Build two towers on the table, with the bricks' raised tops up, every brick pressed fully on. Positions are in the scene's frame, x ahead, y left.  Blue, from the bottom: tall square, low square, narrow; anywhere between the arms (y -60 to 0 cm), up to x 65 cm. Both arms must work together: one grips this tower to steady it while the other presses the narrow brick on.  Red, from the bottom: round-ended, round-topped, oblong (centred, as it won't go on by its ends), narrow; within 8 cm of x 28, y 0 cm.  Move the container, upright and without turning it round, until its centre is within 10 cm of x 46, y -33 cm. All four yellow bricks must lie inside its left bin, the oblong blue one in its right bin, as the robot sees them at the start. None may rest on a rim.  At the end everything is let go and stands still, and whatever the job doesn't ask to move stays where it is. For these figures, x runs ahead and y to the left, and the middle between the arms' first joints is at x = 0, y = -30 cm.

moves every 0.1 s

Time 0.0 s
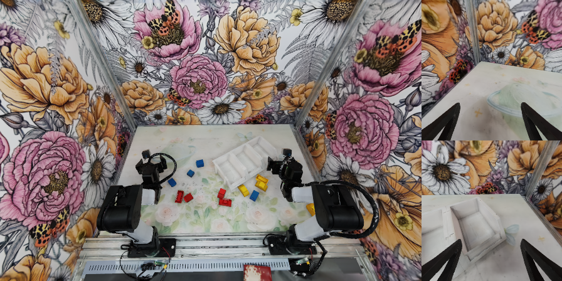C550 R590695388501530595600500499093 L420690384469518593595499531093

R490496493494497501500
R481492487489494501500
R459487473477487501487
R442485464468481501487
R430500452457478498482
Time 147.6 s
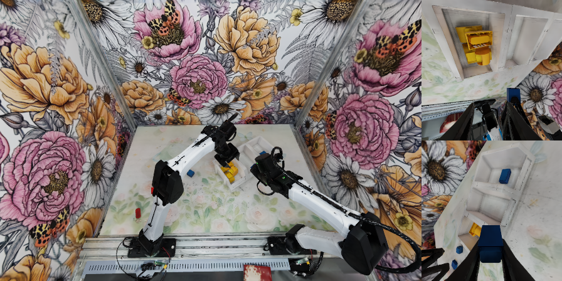C550 R558688364496577563571547447031 L528680367548588499575460553050

R561564471437502489490 L497489500
R555556468438503498490 L497488501
R539550467450502504490 L498489501
R523546467461501507490 L498490502
R507536468475499507490 L499494501
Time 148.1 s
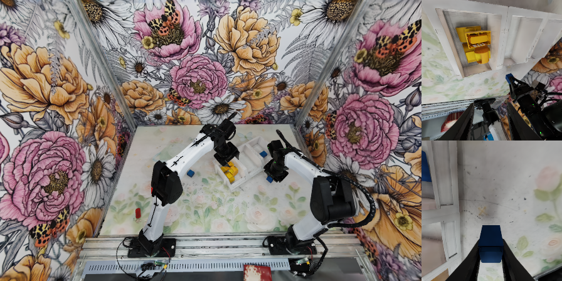C550 R580708361504600508566503425031 L527677367549587500575458552050

R497527475485498506490 L499498501
R495519482492498505490
R496518483493499503490 L500503500
R497517482493500503490 L500502501
R497514483493500502490 L500502500
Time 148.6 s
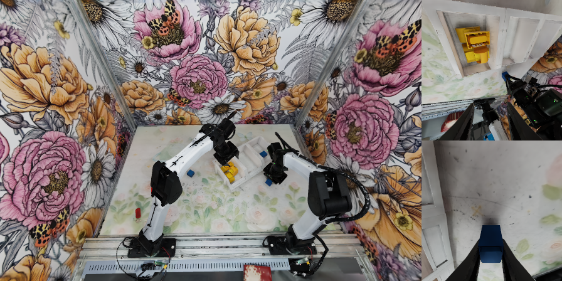C550 R579712360501600504567502426031 L527676367549587500575458551050

R497511482493500502490 L500502500
R497510483493500502490 L500502500
R498510482493500502490 L500502500
R498510482493501502490 L500502500
R498509484493500501490 L500502500
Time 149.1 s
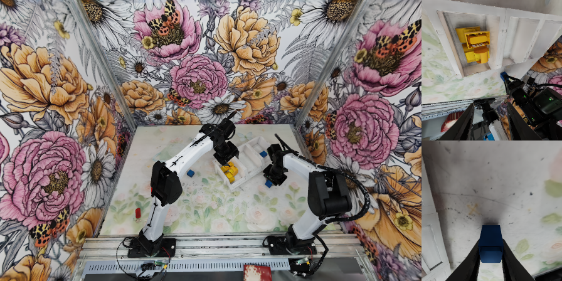C550 R579714359501600502567501426031 L527676367549587500575458551050

R499505489495500501490 L500502500
R500502494497501501490 L500502500
R500501495 L500502500
R500500497 L500502500
L500502500
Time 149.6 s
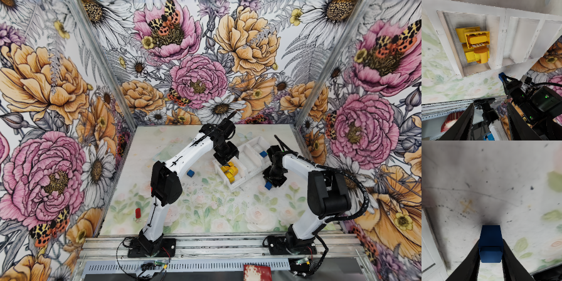C550 R578715357499600499567500426031 L527676367549587500575458551050

L500502500
L500502500
L500502500
L500502500
R500499501501500499520 L500502500
R500499501501500499520 L500502500
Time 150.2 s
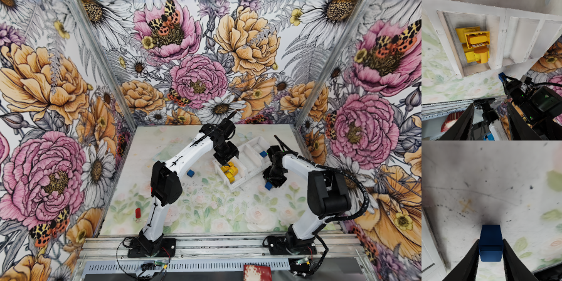C550 R578715356499600498567499426042 L527676367549587500575458551050

R500487501501500499515 L490503498501500502500
R501476501 L480504496502499503500
R493452503502496500500 L460503491506499505500
R484430509506492500500 L446494491511498506500
R461426513510481501500 L434489490516499507500
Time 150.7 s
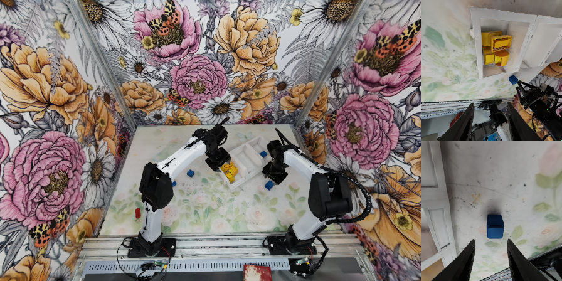C550 R577706357499600498569499427050 L517681362544590498576464554050

R443434510511472501500 L429489492518499508500
R429454507511464501500 L426496492517500510500
R424467509512460501500 L425501492515500512500
R421481515514458501500 L426504492513501514500
R418490521515457501500 L425504491512502515500
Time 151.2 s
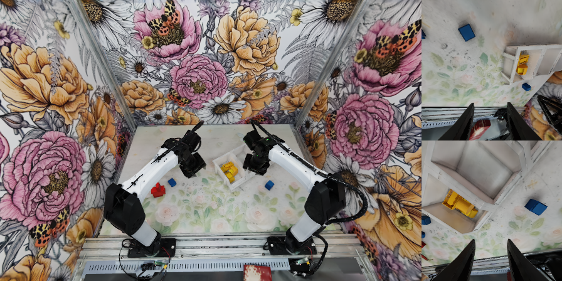C550 R545687360492599512595511470050 L484680355533593515578464551050

R415496525518457501500 L433503491510503515500
R412496529521456503500 L440503490508503514500
R409494531523456504500 L454503491505503512500
R407492532524455505500 L463504491503503511500
R406496532525455506500 L477503494502503508500
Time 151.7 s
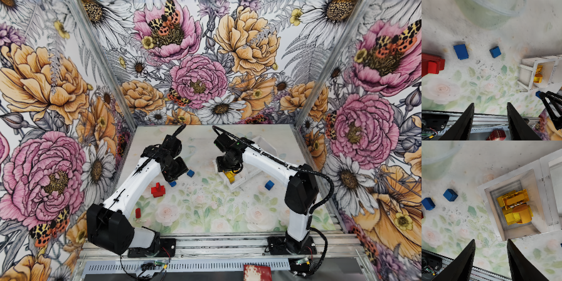C550 R512690366480596521595514527050 L465681352523595523582469548050

R406500531525456506500 L486502496501503506500
R410514528525458506500 L492501498501502505500
R412524526524460507500 L494501499501501504500
R421531523522464508500 L495501499500501504500
R427531522520467509500 L495501499500500503500
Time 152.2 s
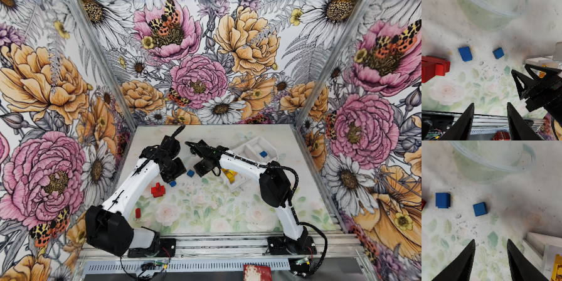C550 R484704372466590526571506570050 L463681352520595523584471546050

R440518520518474510500 L496500499
R449505518516480510500 L497500499
R462491514513487510500
R470483512510491509500
R477484509507494508500
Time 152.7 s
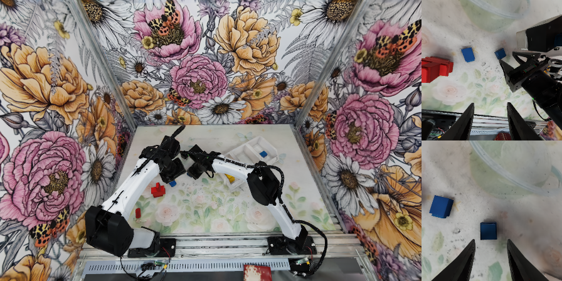C550 R474712375459587528558501582050 L462681351518596523584473546050

R481486507506496507500
R483490506505497506500
R485491505504497506500
R486493504504497505500
R490495503502498504500
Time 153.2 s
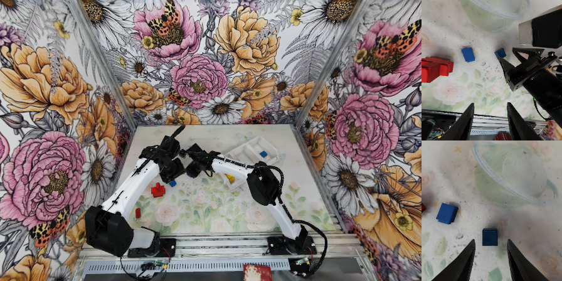C550 R470709376454583530555500583050 L462681351518596523584473546050

R494497502
R498499501
hold
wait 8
R501507500
R500514499
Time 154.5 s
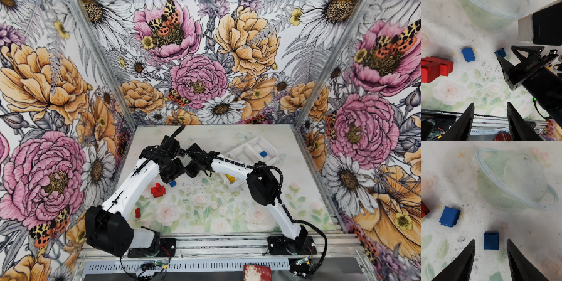C550 R469708377452582530554501584050 L462681351518596523584473546050

R500526499
R501538499
R503537498
R503529498
R501513499
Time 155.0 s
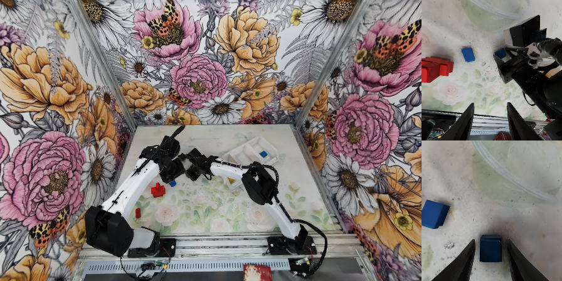C550 R469718376453583529554501584050 L462681351518596523584473546050

R499504500
R500503500
R501504499
R502504498
R502504498
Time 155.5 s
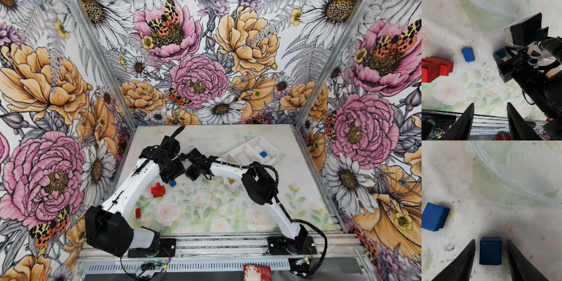C550 R469718377452582531554501584050 L462681351518596523584473546050

R503505498500501499471
R502504498500501499471
R501501499500501499484
R501501499500501499491
R501500498500501499491
R501500498500501499491
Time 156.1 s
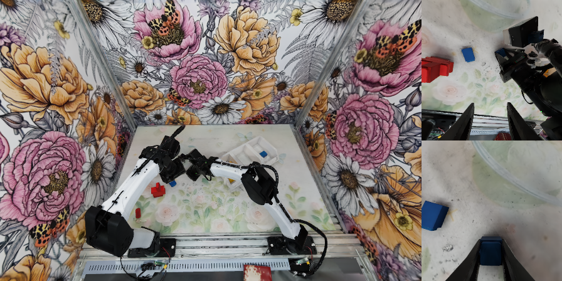C550 R469719377452582531554501584031 L462681351518596523584473546050

R501490499
R501479499
R506455498499502500490
R510431498499505500490
R524411497499513502490
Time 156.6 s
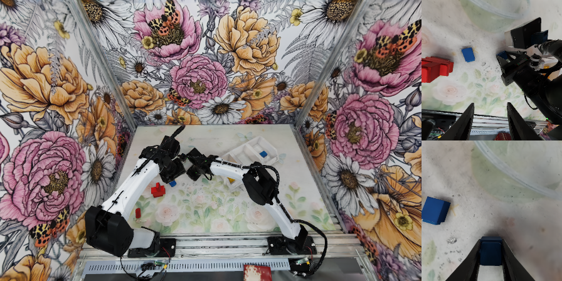C550 R471715375457585529557501582031 L462681351518596523584473546050

R536395498501520504490
R550396496501527505490 L494509505496499502500
R560408495499532505490 L487518509492497503500
R574436491497538503490 L474539518483494504500
R586460490494543502490 L466554524475493505500
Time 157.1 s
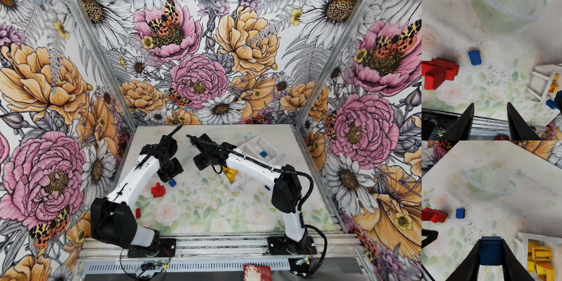C550 R487681372462582542580506560031 L456688354514598514582481554050

R595478489495547502490 L464557527473493503500
R596482490497549504490 L467552526474494501500
R595482490501550506490 L477536519481496499500
R594481492504551508490 L484524512485498499500
R594482492507551508490 L494511503490501499500
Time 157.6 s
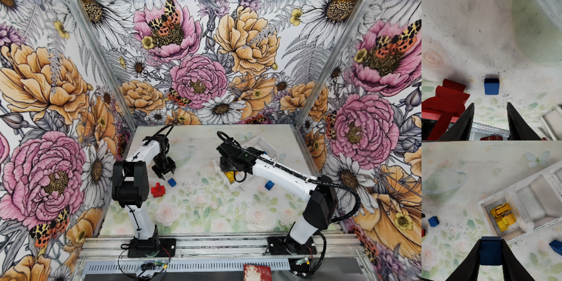C550 R523679366488584552599510506031 L444707364512599488575499566050

R594484491508550508490 L499503499494502499500
R592495490508549505490 L502501496495502499500
R591506489506547502490 L502501496496501499500
R585525489502543496490 L502501497496501499500
R579538488499539492490 L502501497496501499500
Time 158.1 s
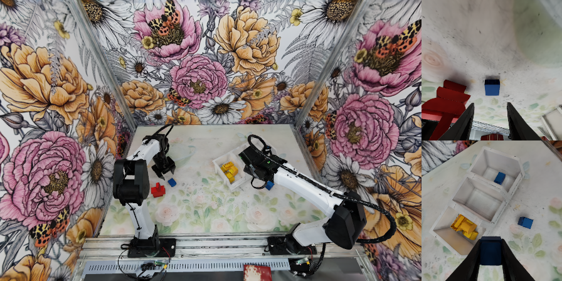C550 R556685362518583553587513452031 L443707364512598486576500566050

R569544489497533489490 L501501498496501499500
R562545490496529488490 L501502498497501499500
R547538495499520490490 L501501498
R536532499501513493490
R524517503504507496490
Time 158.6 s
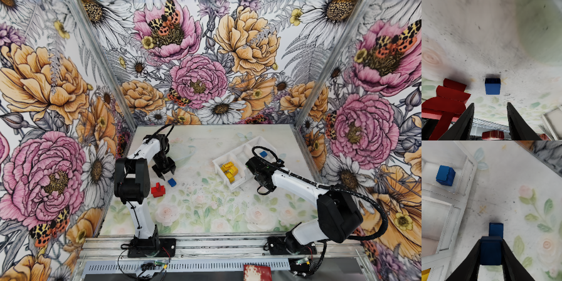C550 R575704356540583538570498429031 L444707364513598483576501565050

R516506507505504498490
R511499508504502498490
R510498506503501497490
R509497503502500496490
R508497501501500496490
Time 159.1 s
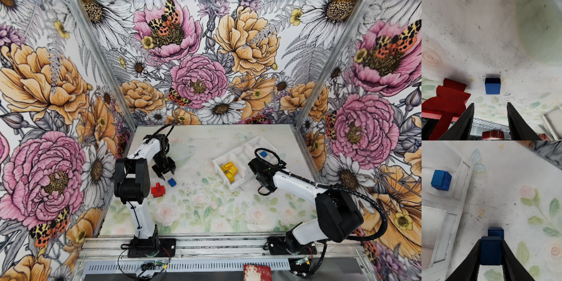C550 R577706358540583540568502427031 L444707364513598483576501565050

R508495501500500496490
R508494501500500496490
R508494501500500495490
R508494501500500495490
R507495501500500496490
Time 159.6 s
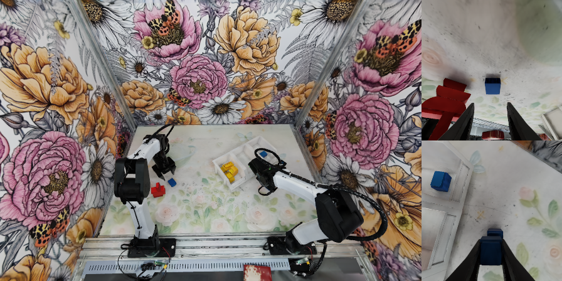C550 R578706358541582540568501427031 L444707364513598483576501565050

R505496500
R503496500
R501497500
R500497501
R499497502
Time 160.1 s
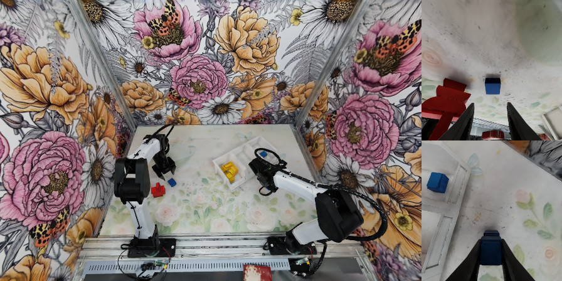C550 R579706358544581539568498427031 L444707364513598483576501565050

R499497502
R498498502
R499499501
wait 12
R499501499
R499503498
R499504498
R499505497
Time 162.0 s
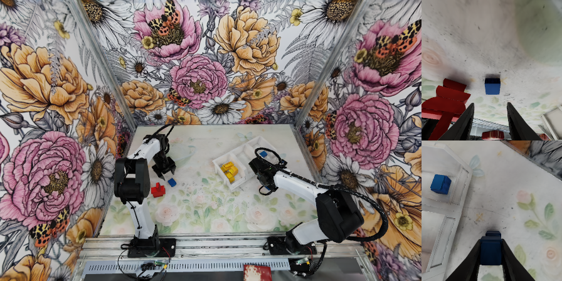C550 R579705358543581540568500427031 L444707364513598483576501565050

R500506496
R501508494
R501509493
R501510492
R501508492
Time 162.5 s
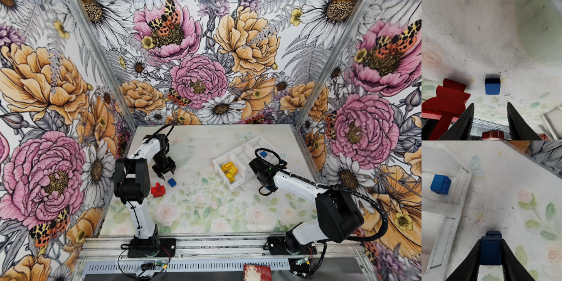C550 R579705358543581541568501427031 L444707364513598483576501565050

R501507493
R501507494
R501507494
R501507493
R501506494
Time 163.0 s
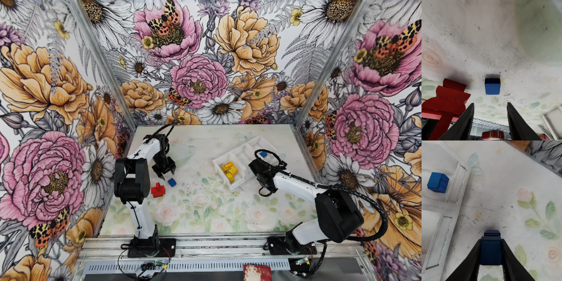C550 R579706358543581540568500427031 L444707364513598483576501565050

R500503497
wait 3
R500498500
R500496500
R501496501
R502496503
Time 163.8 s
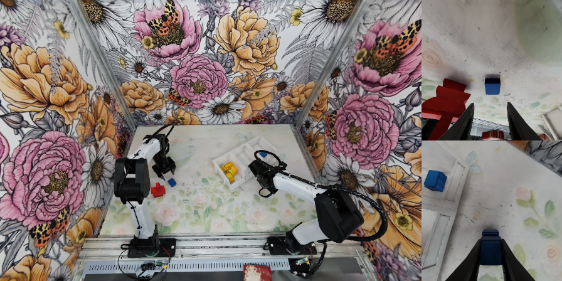C550 R579707357543581540568500426031 L444707364513598483576501565050

R502496503
R502496504
R500498503
R500499503
R500499503
R500499503
R500499503
R500499503
R500499503
R500499503
R500499502
R500500502
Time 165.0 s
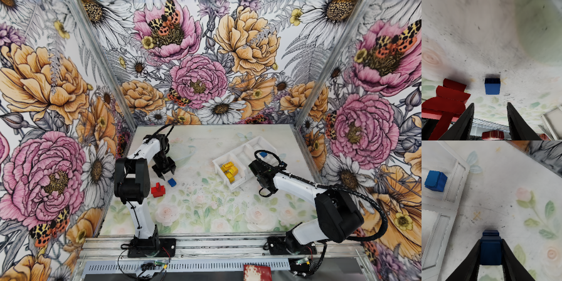C550 R579707357543581540568500427031 L444707364513598483576501565050

R499500502
hold
hold
hold
hold
hold
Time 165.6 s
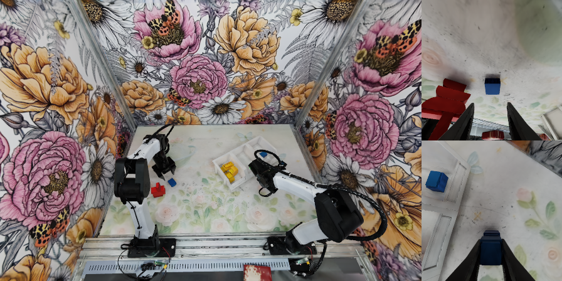C550 R579707357543581540568500427031 L444707364513598483576501565050

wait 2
R500497500
R500494500
R499495499
R499497496
R500499495
R501500495
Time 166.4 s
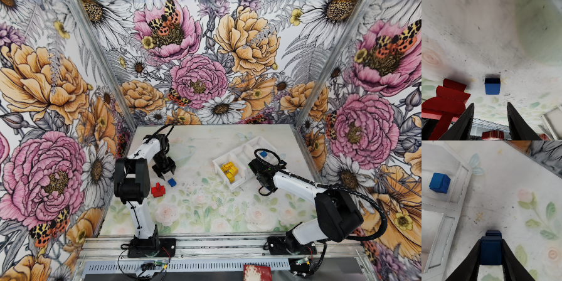C550 R579706358543581540568500427031 L444707364513598483576501565050

R502501496
R502503496
R501503496
R501503496
R501503496
R502503496
R502503496
R501503496
R501503496
R502503496
R502503496
R501501497
hold
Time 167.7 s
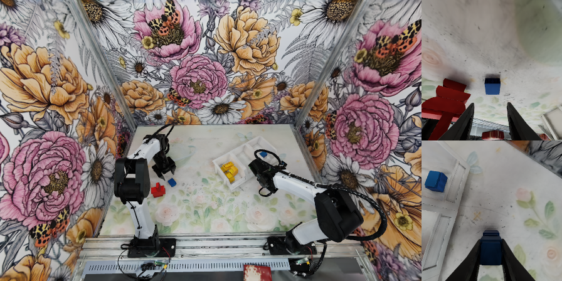C550 R579707357544581539568499427031 L444707364513598483576501565050

hold
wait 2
R499498499
R499497499
R500497499
R500497499
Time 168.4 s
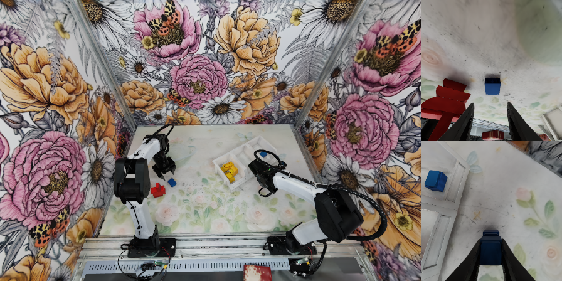C550 R579707357544581539568499426031 L444707364513598483576501565050

R500498500
R500500500
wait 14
R500496500
R500492500
R500492499
R499494499
R498495500
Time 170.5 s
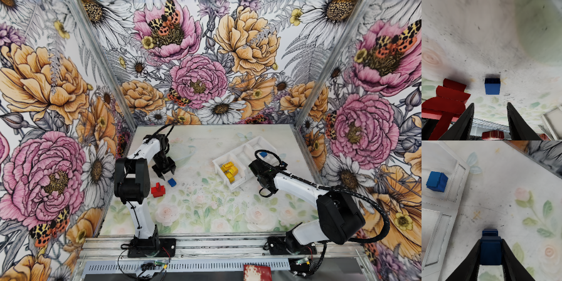C550 R579706356543581540568500427031 L444707364513598483576501565050

R498496501
R499498502
R499499502
R499499503
R499499503
R500499503
R499499503
R499499503
R499499503
R499499503
R500499502
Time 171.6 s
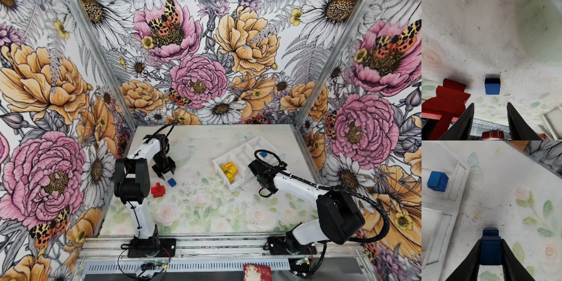C550 R579706356543581540568500427031 L444707364513598483576501565050

hold
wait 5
R500499500
R499499500
hold
hold
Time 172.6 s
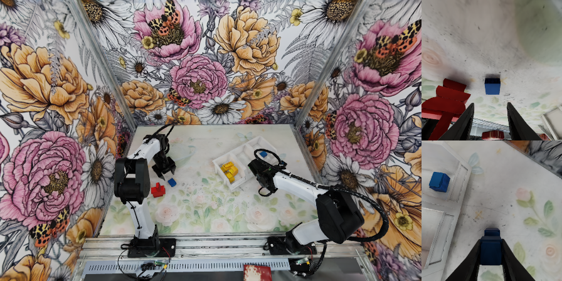C550 R578705357543581540568500427031 L444707364513598483576501565050

R500502499
R500503499
R500503500
R500503500
R500502500
hold
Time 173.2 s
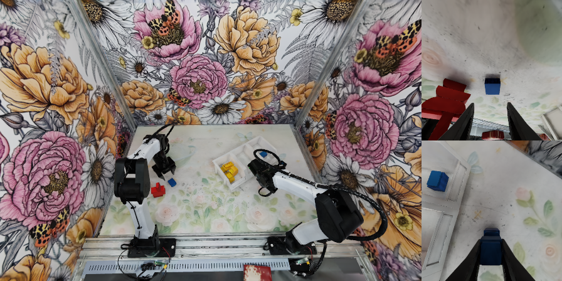C550 R578706357543581539568499427031 L444707364513598483576501565050

hold
hold
hold
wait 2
R501502498
R501502498
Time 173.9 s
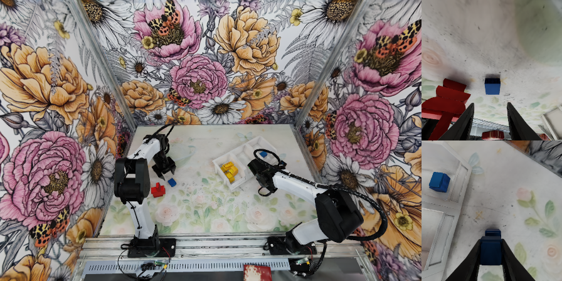C550 R578706357543581540568500426031 L444707364513598483576501565050

R501502498
R501502498
R501501498
hold
hold
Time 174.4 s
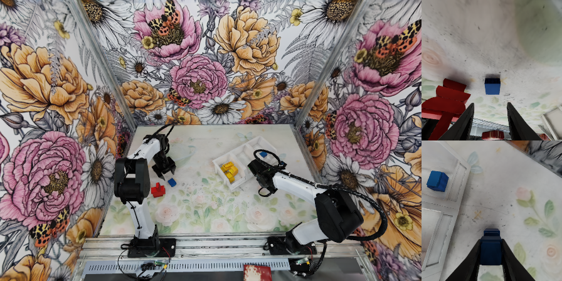C550 R579706357543581540568500426031 L444707364513598483576501565050

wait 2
R500500500
R500501499
R500502499
R500502500
R499502501
R499502501
R499502500
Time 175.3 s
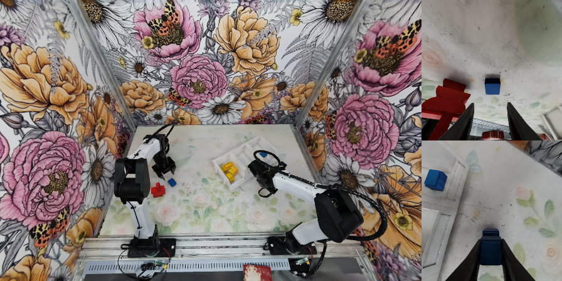C550 R579707356544581539568499426031 L444707364513598483576501565050

R499503500
R499502501
hold
hold
hold
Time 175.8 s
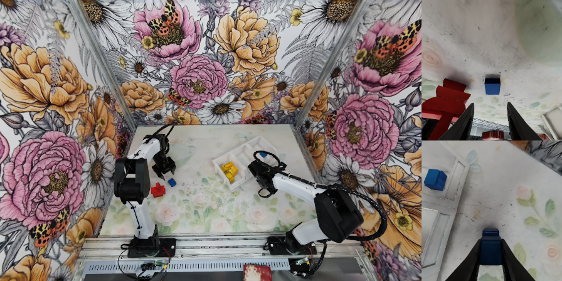C550 R579707356543581540568500426031 L444707364513598483576501565050

hold
hold
hold
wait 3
R501501500
hold
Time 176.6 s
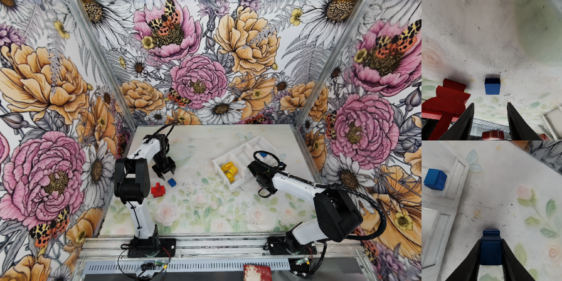C550 R579708357543581540568500426031 L444707364513598483576501565050

R502502500
R502503500
R503503501
R503503501
R502504500
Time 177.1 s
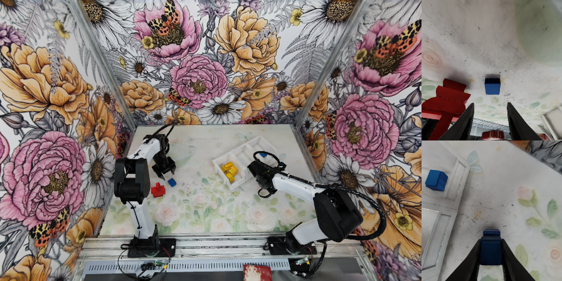C550 R579708357543580541568501426031 L444707364513598483576501565050

R502505500
R502505499
R502505499
R502505498
R501505498
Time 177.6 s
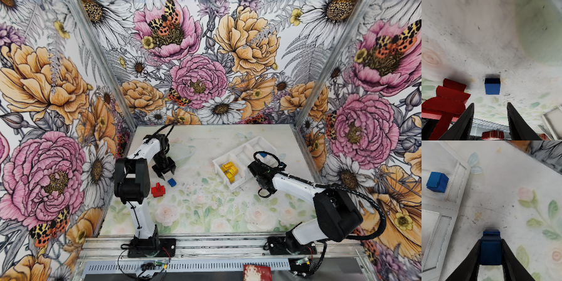C550 R579708358544580542568501426031 L444707364513598483576501565050

R501505498
R501505497
R501505497
R500505496
R500504496
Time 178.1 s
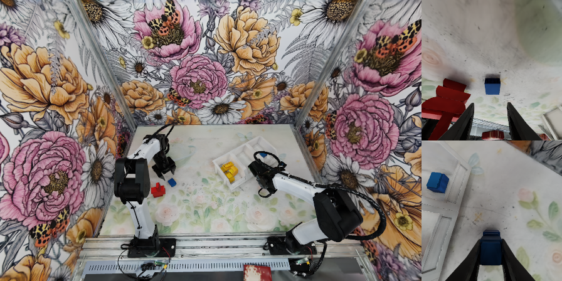C550 R579708358544580542568501427031 L444707364513598483576501565050

R500504496
R500504496
R500504496
R500504496
R500504496
R500504496
R500504496
R500504496
R500504496
R500504496
R500504496
R500505497
R501505497497500502490
R501505497497500502490
R501505497497500502490
R500506496497499502490
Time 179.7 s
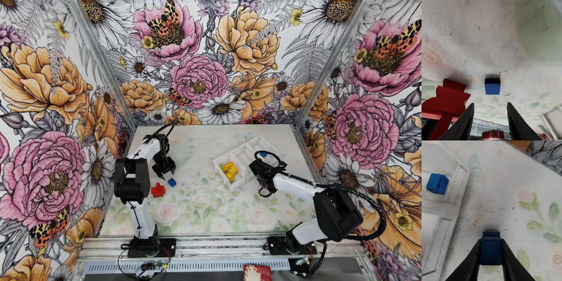C550 R580708359544580542568502427031 L444707364513598483576501565050

R500506497497500502490
R500506496496500502490
R500506496496500502490
R499506495496499502490
R498506495496499502490
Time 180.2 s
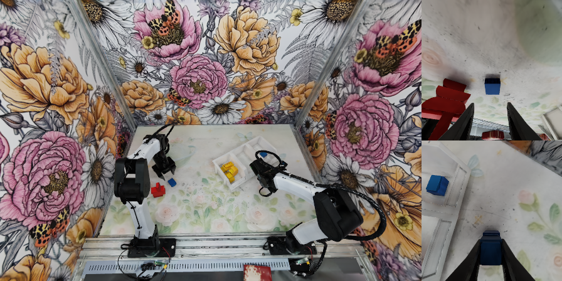C550 R580708359544580542568502426031 L444707364513598483576501565050

R498506495496499502490
R498506494496499502490
R498506494496500502490
R498506494496500502490
R498506494496500502490
R498506494496500502490
R498506495496500502490
R498506495497500502490
R498506495497500502490
R498506494496500502490
R498506494496500502490
R498506494496500502490
R498506494496500502490
R498505495496500502490
R498506495496500502490
R498505495497500502490
R498502496497500502490
R500499496497500502490
R500499496497500502490
R499499496497500502490
R498501496497499502490
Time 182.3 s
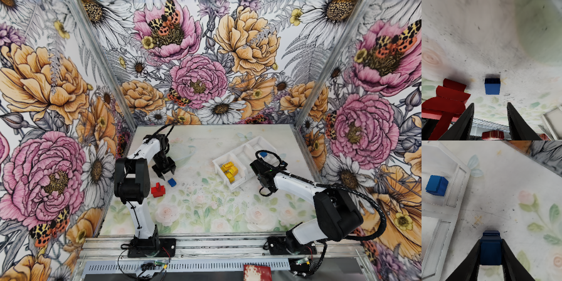C550 R581708359544580542568502426031 L444707364513598483576501565050

R498502496497499502490
R498502496497499502490
R498502496497500502490
R498502496497500502490
R498502496497500502490
R498502496497500502490
R498502496497500502490
R498502496497500502490
R498502496497500502490
R498502496497500502490
R498502496497500502490
R498502496497500502490
R498502496497500502490
R498502496497500502490
R498502496497500502490
R498502496497500502490
R498502496497500502490
R498502496497500502490
R498502496497500502490
R498502496497500502490
R498502496497500502490
R498502496497500502490
R498502496497500502490
R498502496497500502490
R499499497497500502490
R500496499497500502490
R499496498497500502490
R498497496497500502490
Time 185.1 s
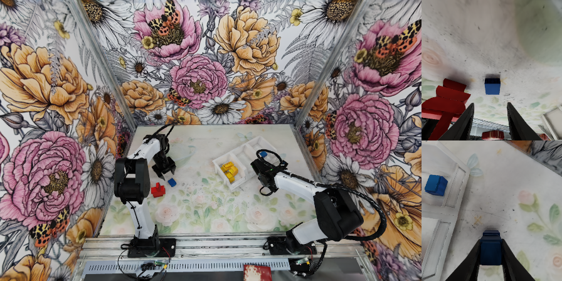C550 R581708359543581541568502426031 L444707364513598483576501565050

R497497496
R497497496
R498499496
R497501496
R498501496
R498501496
R498500496
R498501496
R498501496
R498500496
R498500496
R498500496
R498500497
R499500498
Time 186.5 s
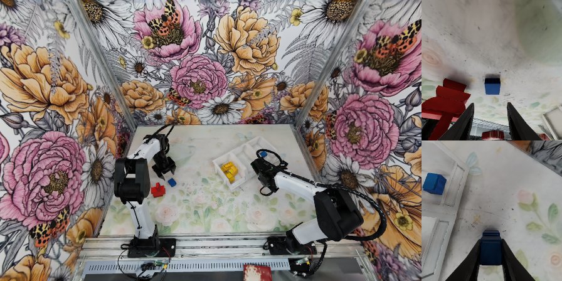C550 R581708359543581540568500426031 L444707364513598483576501565050

hold
hold
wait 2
R499497499
R500495499
R499495499
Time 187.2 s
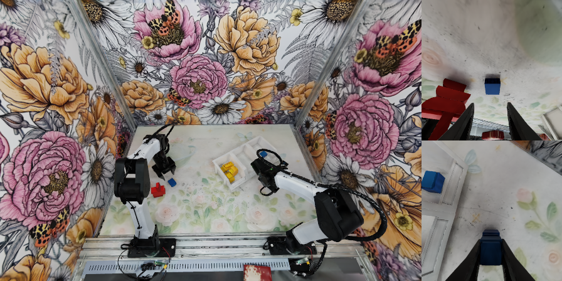C550 R581708358542582538568500426031 L444707364513598483576501565050

R499496500
R499496501
R500496502
R500497502
R500499502
R500499503
R500499503
R500499503
R500499503
R500499503
R500499502
R500499502
R500500502
R500500502
